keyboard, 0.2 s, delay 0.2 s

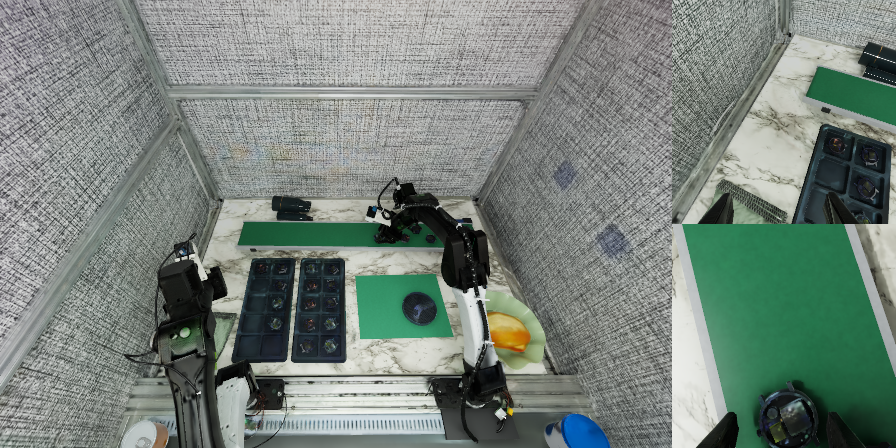R 170 828 638, -50 85 14, 29 1 96, 52. L -326 618 348, -32 54 78, 92 0 38, 52. Camera 885, 0 77 64, 100 -1 0

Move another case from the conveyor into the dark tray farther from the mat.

R> x1
